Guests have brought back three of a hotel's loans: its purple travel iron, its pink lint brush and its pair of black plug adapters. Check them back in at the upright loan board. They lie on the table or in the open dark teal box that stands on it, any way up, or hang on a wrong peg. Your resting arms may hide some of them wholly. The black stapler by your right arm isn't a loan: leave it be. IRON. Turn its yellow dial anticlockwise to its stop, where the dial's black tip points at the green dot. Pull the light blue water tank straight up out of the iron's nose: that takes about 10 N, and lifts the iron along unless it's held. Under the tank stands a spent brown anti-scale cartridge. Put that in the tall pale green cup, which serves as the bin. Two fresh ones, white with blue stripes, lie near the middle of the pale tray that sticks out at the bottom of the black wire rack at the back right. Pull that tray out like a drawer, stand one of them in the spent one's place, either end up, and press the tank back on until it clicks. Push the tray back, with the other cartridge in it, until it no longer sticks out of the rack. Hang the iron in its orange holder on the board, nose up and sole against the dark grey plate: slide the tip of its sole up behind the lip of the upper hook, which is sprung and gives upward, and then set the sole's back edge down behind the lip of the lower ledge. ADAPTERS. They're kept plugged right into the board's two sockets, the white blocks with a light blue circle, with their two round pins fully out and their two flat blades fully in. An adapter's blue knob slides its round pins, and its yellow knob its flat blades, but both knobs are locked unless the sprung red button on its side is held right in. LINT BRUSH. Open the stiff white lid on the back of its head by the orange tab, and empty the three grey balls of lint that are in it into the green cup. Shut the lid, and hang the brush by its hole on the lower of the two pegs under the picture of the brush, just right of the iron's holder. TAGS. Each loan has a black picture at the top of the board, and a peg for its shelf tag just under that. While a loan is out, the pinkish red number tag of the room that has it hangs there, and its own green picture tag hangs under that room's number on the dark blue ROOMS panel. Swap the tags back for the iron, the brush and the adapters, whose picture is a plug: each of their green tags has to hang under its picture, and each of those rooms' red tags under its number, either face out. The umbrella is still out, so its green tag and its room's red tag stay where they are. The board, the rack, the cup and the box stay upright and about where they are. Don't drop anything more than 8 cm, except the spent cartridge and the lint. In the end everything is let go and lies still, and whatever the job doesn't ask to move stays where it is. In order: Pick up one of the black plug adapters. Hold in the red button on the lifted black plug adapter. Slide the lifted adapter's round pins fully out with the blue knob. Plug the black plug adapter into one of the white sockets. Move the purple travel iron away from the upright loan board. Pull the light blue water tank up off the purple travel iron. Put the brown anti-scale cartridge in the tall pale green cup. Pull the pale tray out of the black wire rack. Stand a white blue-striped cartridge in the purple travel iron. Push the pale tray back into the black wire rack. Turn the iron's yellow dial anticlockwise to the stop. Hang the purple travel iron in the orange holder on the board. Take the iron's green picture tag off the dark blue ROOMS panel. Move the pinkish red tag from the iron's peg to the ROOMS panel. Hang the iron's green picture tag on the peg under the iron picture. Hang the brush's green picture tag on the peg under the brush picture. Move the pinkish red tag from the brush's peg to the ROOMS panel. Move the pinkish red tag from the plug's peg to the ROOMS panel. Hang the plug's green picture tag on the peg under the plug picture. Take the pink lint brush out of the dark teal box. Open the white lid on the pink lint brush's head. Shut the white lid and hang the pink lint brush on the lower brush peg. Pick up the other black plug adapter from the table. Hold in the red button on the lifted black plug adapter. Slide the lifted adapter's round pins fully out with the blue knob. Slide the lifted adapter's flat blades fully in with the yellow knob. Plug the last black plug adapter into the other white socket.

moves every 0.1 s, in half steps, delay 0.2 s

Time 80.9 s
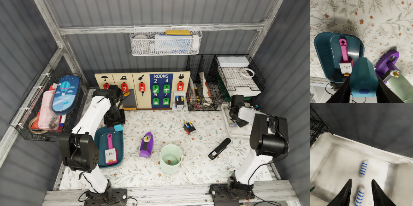C553 R636713375564574522530503405039 L450689354501600500597499524042

hold
hold
hold
hold
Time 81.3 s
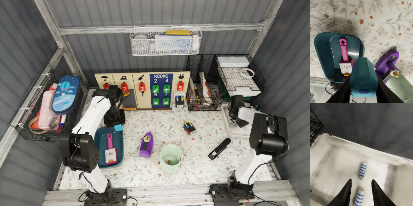C553 R637713375565573522530502405039 L450689354501600500597499524042

R502514512503488500500
R505526522507476499500
R508546519506476500500
R507556518504478502500
R503546519504486505500
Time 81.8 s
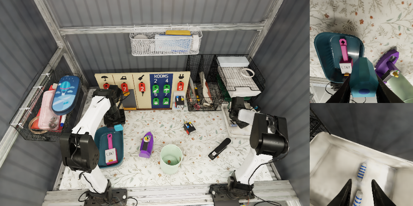C553 R638717374565572525535501406039 L450689354501600500597499524042

R499534514504492505500
R496516514504494505489
R493508511504496505489
R492504509502496506486
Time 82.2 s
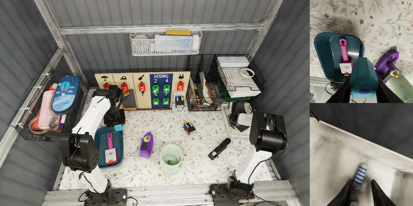C553 R640723374564572526538499408035 L450689354501600500597499524042

R494504508502496506492
R494504508502496506495
R494504508502496506500
R494502508502498506500
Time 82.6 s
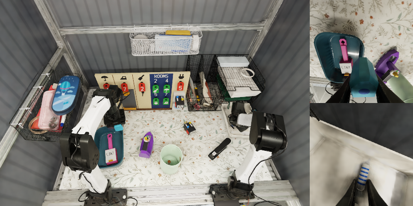C553 R640723374564572527539500408021 L450689354501600500597499524042

R495502507
R497500505501498502479
R498498504503500500479
R500498503502500499486
